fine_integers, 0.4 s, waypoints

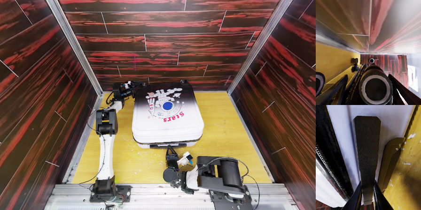R 215 -6 69, 99 11 -12, -12 -1 -99, 23. L 654 191 146, 52 -86 -1, 3 1 100, 90. Camera -46 58 797, 63 0 -78, 0 -100 -1
21456,-597,6935,-13420,12134,-10727,2325,65426,19076,14641,15271,4478,4015,9043

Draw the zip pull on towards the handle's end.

21511,-915,7034,-13535,12112,-11004,0,62873,23819,14485,17009,5221,4092,8881
